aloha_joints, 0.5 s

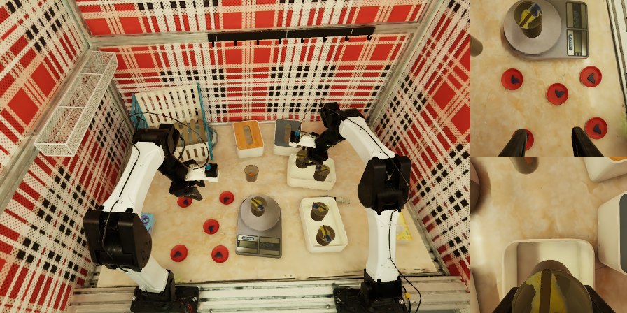R joints 8 131 121 -72 -25 -73, 466 -168 120, 8 44 -89, 99 -14 2, 53. L joints -4 92 88 -88 29 93, 266 200 215, -6 -49 -87, -99 10 1, 40. Camera -128 67 885, 62 3 -79, 1 -100 -3
[-0.075, 1.608, 1.539, -1.540, 0.510, 1.620, 0.46, 0.142, 2.279, 2.112, -1.261, -0.435, -1.279, 0.62]

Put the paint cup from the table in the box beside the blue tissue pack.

[-0.075, 1.608, 1.539, -1.540, 0.510, 1.620, 0.46, 0.143, 2.326, 1.930, -1.045, -0.459, -1.281, 0.55]
